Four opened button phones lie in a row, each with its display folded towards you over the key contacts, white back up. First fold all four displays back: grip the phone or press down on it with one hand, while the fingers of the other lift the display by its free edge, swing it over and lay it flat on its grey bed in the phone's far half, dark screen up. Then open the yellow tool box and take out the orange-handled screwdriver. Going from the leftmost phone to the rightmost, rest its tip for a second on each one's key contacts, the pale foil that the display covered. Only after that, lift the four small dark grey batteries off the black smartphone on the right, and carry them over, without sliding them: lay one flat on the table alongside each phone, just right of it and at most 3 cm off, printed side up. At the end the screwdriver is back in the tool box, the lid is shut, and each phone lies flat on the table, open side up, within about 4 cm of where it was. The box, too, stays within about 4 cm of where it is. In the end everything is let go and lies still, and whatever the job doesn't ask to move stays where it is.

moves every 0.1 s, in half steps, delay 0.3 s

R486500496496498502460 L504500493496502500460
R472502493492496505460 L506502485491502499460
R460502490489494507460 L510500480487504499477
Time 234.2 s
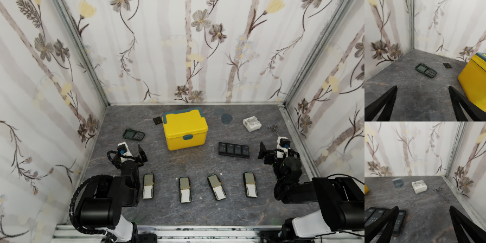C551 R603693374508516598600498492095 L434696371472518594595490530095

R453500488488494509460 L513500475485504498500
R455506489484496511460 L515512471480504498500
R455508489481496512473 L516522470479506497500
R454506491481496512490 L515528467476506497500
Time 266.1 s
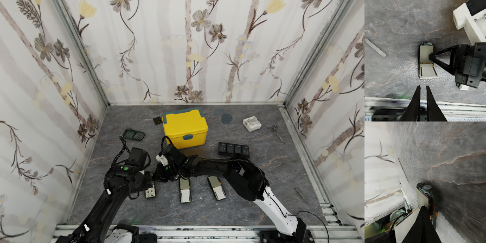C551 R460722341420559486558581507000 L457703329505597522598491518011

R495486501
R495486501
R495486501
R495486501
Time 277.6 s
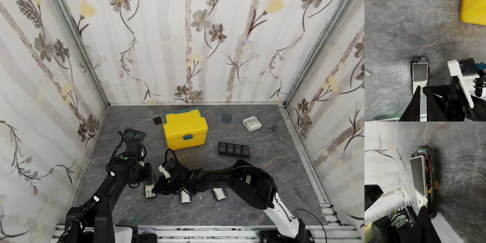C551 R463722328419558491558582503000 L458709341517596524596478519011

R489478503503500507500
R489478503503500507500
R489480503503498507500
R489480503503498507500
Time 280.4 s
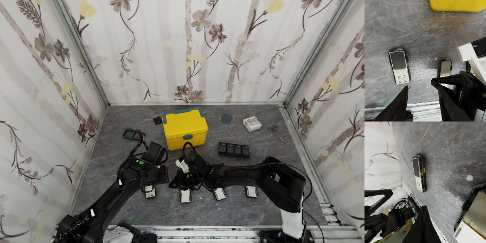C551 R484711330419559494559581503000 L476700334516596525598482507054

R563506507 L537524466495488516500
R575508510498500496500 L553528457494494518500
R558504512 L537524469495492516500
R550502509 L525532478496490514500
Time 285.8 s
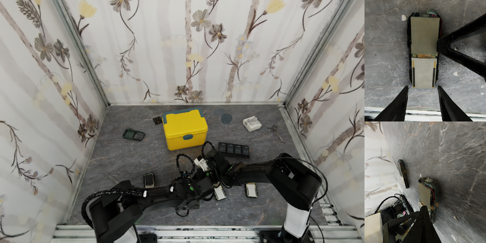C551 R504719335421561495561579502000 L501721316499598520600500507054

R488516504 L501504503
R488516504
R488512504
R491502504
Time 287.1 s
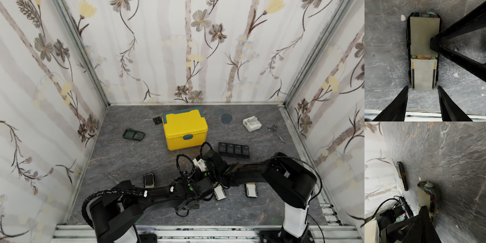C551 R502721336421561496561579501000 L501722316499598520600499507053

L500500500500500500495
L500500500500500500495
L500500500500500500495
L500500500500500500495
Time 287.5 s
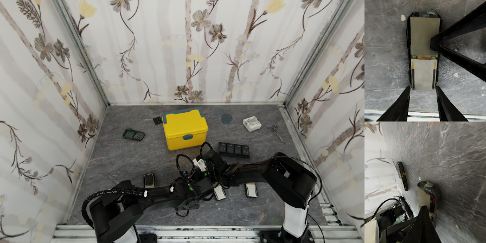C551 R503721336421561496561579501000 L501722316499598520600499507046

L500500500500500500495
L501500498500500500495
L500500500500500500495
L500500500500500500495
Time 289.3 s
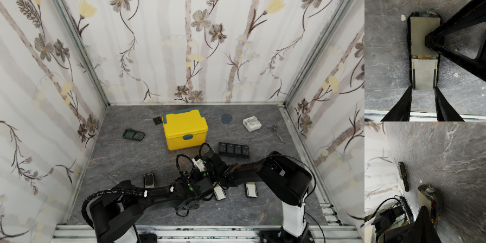C551 R501722336419558496558581504000 L501722316499598520600500507040

R520530491494502490500 L500496500
R519528488494500490500 L502494501
R519528488493500489500 L502488501
R516526489493500491500 L502484501
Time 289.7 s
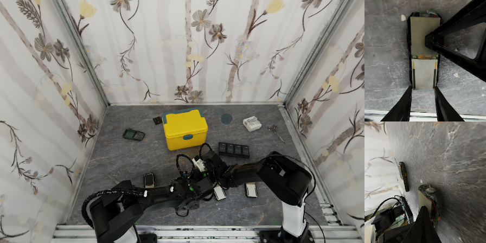C551 R501722336418557496557582505000 L501722316499598520600500507040

R515526490492502490500 L502476504
R515524490492502490500 L501468505
R515524490492502490500 L501458510
R515524490492502490500 L501450514
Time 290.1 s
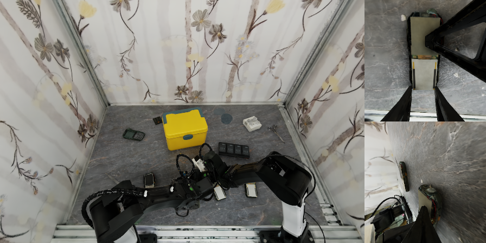C551 R501722336418557497557582506000 L501722316499598520600500507040

R515524490492502490500 L500444523
R515524490492502490500 L500442531
R515524490492502490500 L499444537
R515526490492502490500 L499446544504500498500
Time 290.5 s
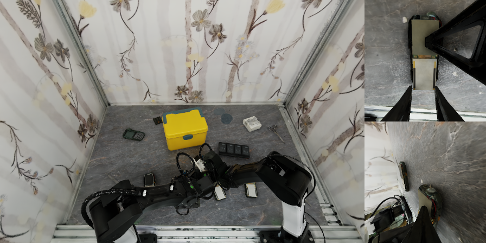C551 R501722336418557497557582506000 L501720317498598518600501507040

R515524490492502490500 L499450553507500497500
R515524490492502490500 L499454556507500497500
R513524489492502490500 L498468543507502500500
R514524488492502490500 L498476538507502500500
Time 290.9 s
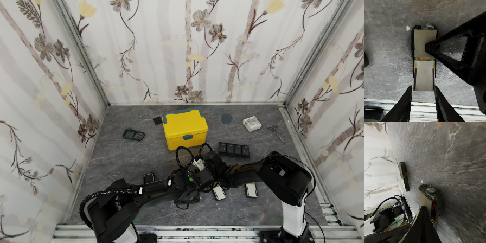C551 R501722337418557497557582506000 L501715320498599515600500507040

R513524489492502490500 L500482535506502501500
R513524489492502490500 L501484538
R513524489492502490500 L500486535506502501500
R513524489492502490500 L498490534506502501500
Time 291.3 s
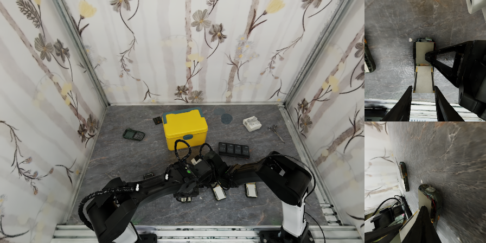C551 R501722337418557497557582506000 L501711324500599515600499508040

R513524489492502490500 L498492538506502501500
R513524489492502490500 L498494538506502501500
R513524489492502490500 L498496534506502501500
R513524489492502490500 L500498528505504503500
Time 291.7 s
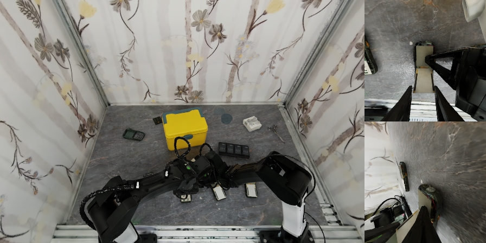C551 R501722337418557497557582506000 L501710326500599514600499508040

R513524489492502490500 L499500521505504503500
R513524489492502490500 L499500518505504503500
R513524489492502490500 L501500514505502503500
R513524489492502490500 L501500514
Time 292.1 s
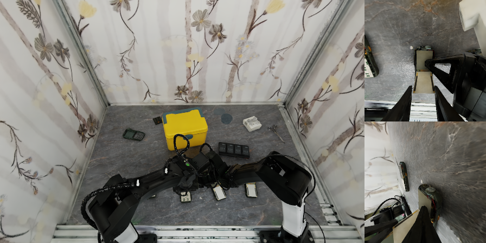C551 R501722337418557497557582506000 L500710329500599515600498508040

R513524489492502490500 L500500512
R513524489492502490500 L500500507
R513524489492502490500 L500500504
R513524489492502490500
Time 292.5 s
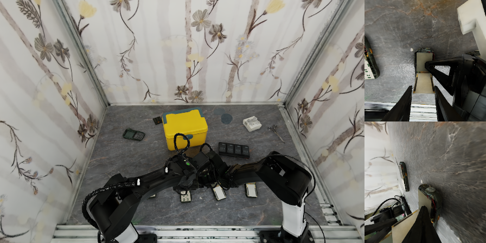C551 R501722337418557497557582506000 L500710330499599516600499508040

R513524489492502490500
R513524489492502490500
R513524489492502490500
R513524489492502490500
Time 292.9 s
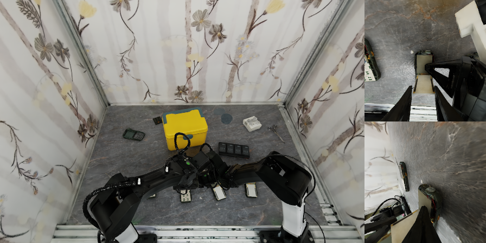C551 R501722337418557497557582506000 L500710331499598517600500507040

R516524489492502490490 L501500498498500499514
R518522490492502490500 L501500498498500499510
R518522490492502490500 L502478497498500499505
R518522490492502490500 L505454496
R510500492492502490500 L500444496
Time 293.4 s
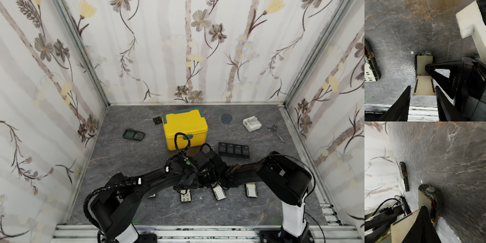C551 R501722337418557497557582506000 L500710332498598517600501507048

R502478492492502490500 L490444489
R501478494492502490500 L488456486
R503480495495502492500 L481464477500500493500
R501478503 L479472473501500491500
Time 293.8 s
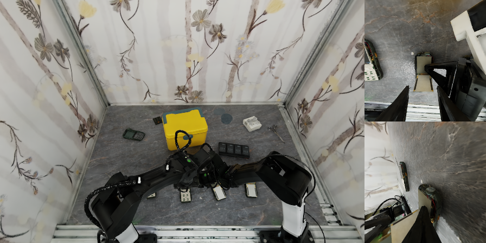C551 R501722337418557496557582505000 L500707332498598517600501507051

R498478503 L482480464502500489500
R497478505 L487490455499500490500
R497478505 L497494459499502490500
R497478505 L504498463497500489460
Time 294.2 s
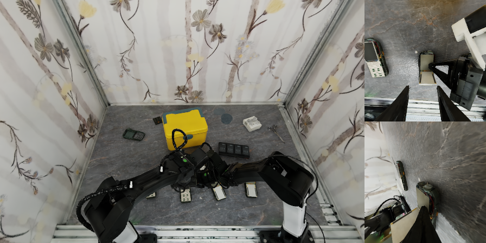C551 R502722336420560494560580502000 L498703331499598519600499507051

R494480506 L510498464498500487460
R491480507 L515500467498498487478
R490480508504500505500 L516498473498498487500
R488480509506500506500 L519498476499498486500
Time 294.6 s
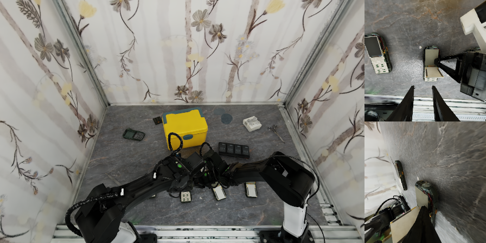C551 R503722335422562494562579501000 L495703327500598519600499507022

R488480509505500508500 L521500477500498484500
R488480509505500508500 L518498478500498484500
R488480509505500508500 L516494481499498486500
R489482507505500508500 L515492486498498487500
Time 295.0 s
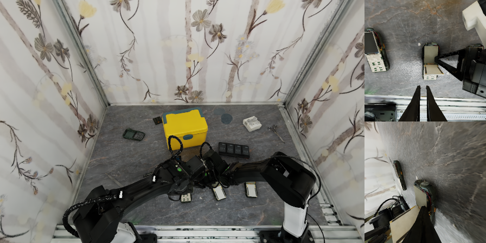C551 R503722335422563494563578500000 L495704325501598519600497507011

R489484507505500508500 L514492485497498489500
R489484507505500508500 L511492486497500489500
R489484507506500506500 L511492486496500491500
R490484506506500506500 L508492486498500492500
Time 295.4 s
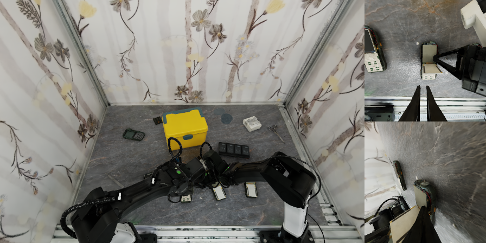C551 R503722335423563494563578500000 L496705324504598520600495507011

R490484506506498506500 L506496490
R491484504503498507500 L501500494
R491486504503498507500
R492486502503498507500
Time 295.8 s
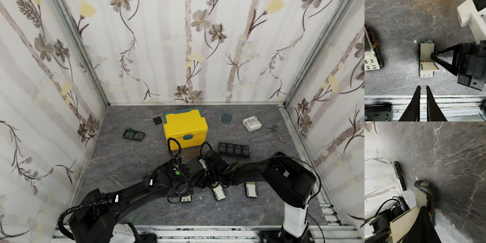C551 R503722336423563495563577500000 L497704323507598520599491507011

R492488502501498505500
R496490500
R497492498
R497494498
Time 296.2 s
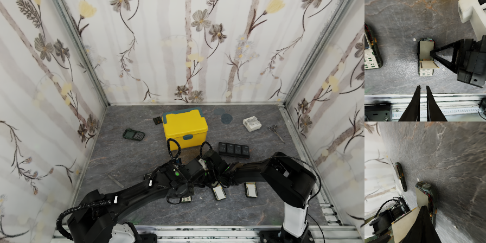C551 R503721336422563496563578501000 L498704322508598519599490507011

R497496498
hold
hold
hold
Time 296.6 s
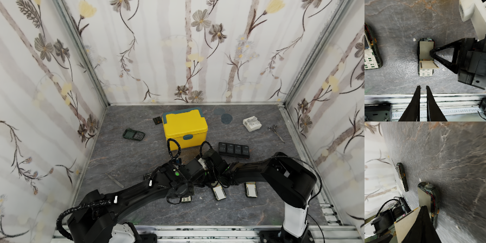C551 R502720337421562496562579501000 L498704322508598519599490507011

hold
R503484499 L508504502501500494500
R505468499 L515510502502500489500
R527456498 L518510501503500488500
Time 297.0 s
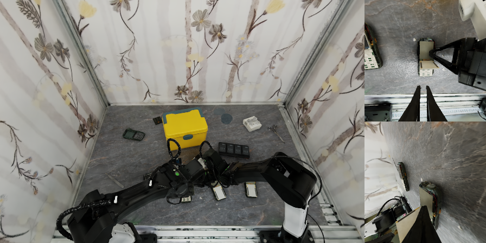C551 R502720336421561496561579501000 L498704322508598519599490507011

R550452497 L520506502504500486500
R576474494 L519502504504500486500
R598502491496502491500 L517500503504498486500
R588532462492504486500 L514500504503498488500
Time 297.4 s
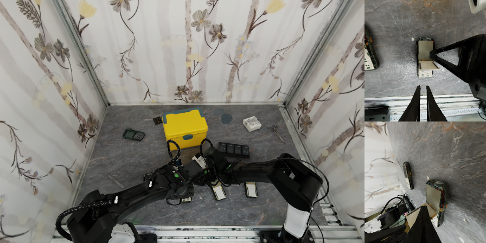C551 R502713336420559496559581503000 L498706322511597520599488507011

R567542438493504484500 L511502502503498488500
R536538417494504487500 L510504503501500491500
R515530413496506488500 L509504501500500493500
R505524440499508490500 L510502503
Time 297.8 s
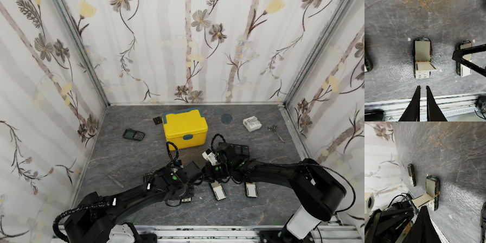C551 R513708336419559499559581501000 L500707322516596522598483507011

R490522471501512491500 L505502503
R479524492502514492500 L503502502
R472530497500512493500
R472536504500510493500
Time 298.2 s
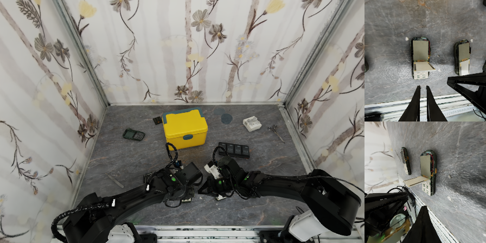C551 R515710322421561496561579500000 L500707322518596522598480506011

R475538515498510492500
R483528518501508494500
R485524514503508495500
R489526510501506494500
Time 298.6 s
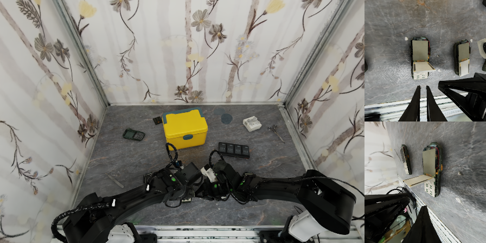C551 R510711320421562498562579499000 L501707322519596522598480506011

R489534507501506494500
R489536507500506493500
R489534507501506494500
R490532508501504494500
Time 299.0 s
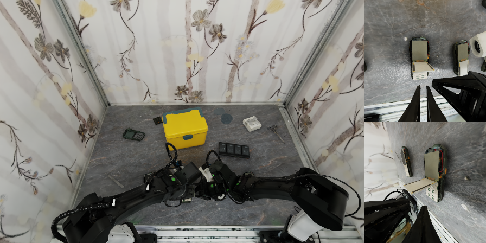C551 R507712321421561499561579499000 L501707322519596522598479507011

R494526510501504494500
R498524511501504494500
R502524508501506494500
R503526507500506493500
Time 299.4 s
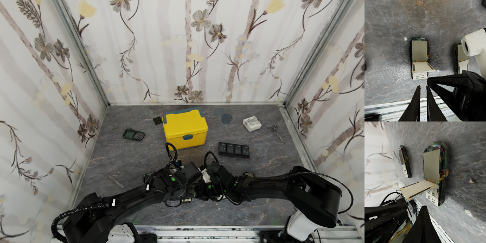C551 R505714321421562499562579498000 L501707322519596522598479507011

R504526505500504493500
R507528504501504491500
R505524503500504493500
R503514502
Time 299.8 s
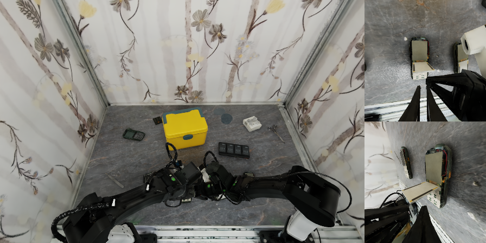C551 R504714321421561499561579498000 L501707322519596522598479507011

R502506501
hold
hold
hold
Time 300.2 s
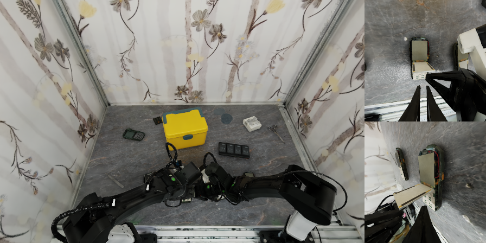C551 R504717322423564501564577497000 L501707322519596522598479507011

hold
R499512502500498500500 L502500504
R498520503500496500500 L504500505500496500500
R498534503 L504506505
R500536504 L506508506
R502530504 L506510506
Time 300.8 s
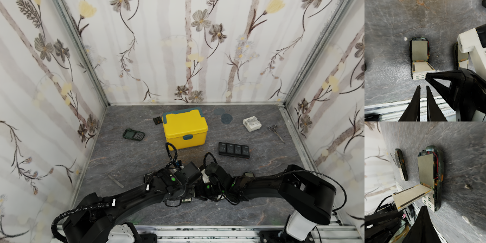C551 R504718322423564501564577497000 L501708322519596521598479507011

R508528502 L502512504
R515528498 L501512503
R519528492 L501510505
R522528490498496492500 L502506508
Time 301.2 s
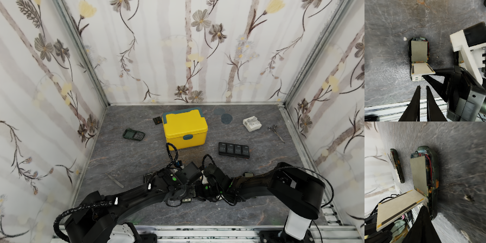C551 R503722323422563501563578498000 L501709323519596521597479508011

R522528490496498491500 L500506507
R522528490496498491500 L499504509
R522528490496498491500 L500502512
R522528490496498491500 L499502518
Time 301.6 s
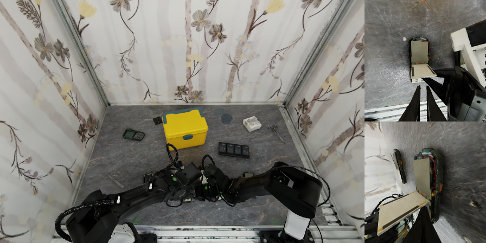C551 R502722323421561502561579500000 L501710323519596521597479508011

R522526490494498490500 L501500522
R520526491493500489500 L503496530
R518526490493500489500 L507492535502506497500
R517524491493500491500 L510488541505506496500
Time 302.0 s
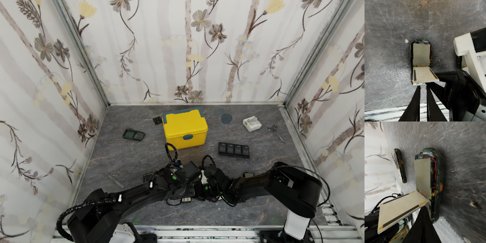C551 R502722323420560502560580501000 L500711325518596521597480510011

R517522491493500491500 L513488545505506496500
R515522490493502491500 L513492545505506496500
R514522492494502490500 L512496547505506496500
R514522492494502490500 L508506545505508496500
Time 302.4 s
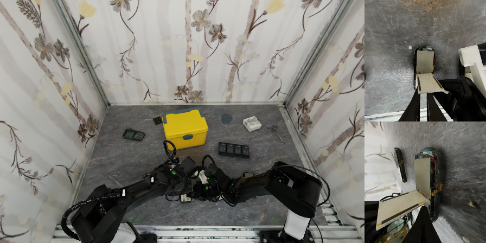C551 R502722323420560501560580502000 L499713329517596520597481512011

R513522494494502490500 L508514545505508496500
R514522492494502490500 L508522542505508496500
R514522492494502490500 L509526540506508494500
R514522492494502490500 L511532532506508494500
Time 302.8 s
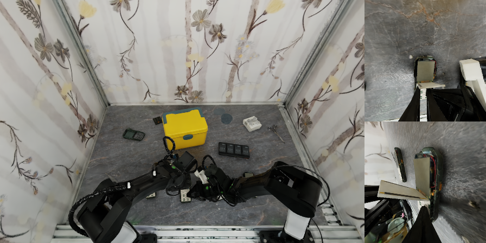C551 R502722323420560500560580502000 L498715334516597520597481512011

R514522492494502490500 L512536523505506496500
R514522492494502490500 L511532513504506498500
R514520492494502490500 L509524508504506498500
R514522492494502490500 L505526503
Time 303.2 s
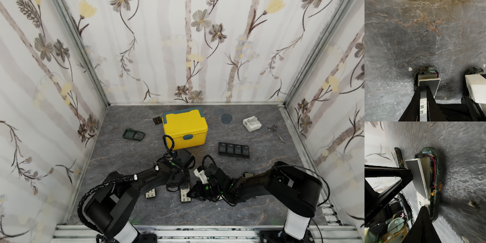C551 R502722323420560500560580502000 L497720340518596521597480511011

R514522492494502490500 L501528498
R506498494494502490500 L499524495
R498474496494502490500 L496520491495504504500
R499476497494502490500 L494494490495504504500
